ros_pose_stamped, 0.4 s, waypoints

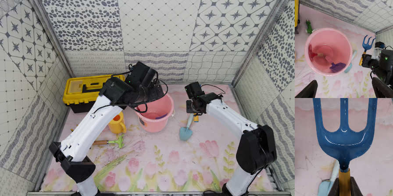R 423 -210 149, 51 -21 -83, -11 -98 18, 19. L 340 45 357, 60 -31 -74, 9 -89 45, 92. Camera -108 56 889, 63 0 -78, 0 -100 0
right_pose: {position: {x: 0.4225, y: -0.2102, z: 0.1487}, orientation: {x: 0.957, y: -0.027, z: 0.270, w: 0.104}}
right_gripper: {position: 0.0194}
left_pose: {position: {x: 0.3398, y: 0.0450, z: 0.3572}, orientation: {x: 0.925, y: 0.116, z: 0.298, w: 0.204}}
left_gripper: {position: 0.0924}

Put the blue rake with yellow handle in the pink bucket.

right_pose: {position: {x: 0.3917, y: -0.1487, z: 0.2547}, orientation: {x: 0.840, y: 0.157, z: 0.476, w: 0.205}}
right_gripper: {position: 0.0000}
left_pose: {position: {x: 0.3306, y: 0.0232, z: 0.4159}, orientation: {x: 0.875, y: 0.167, z: 0.256, w: 0.375}}
left_gripper: {position: 0.0931}
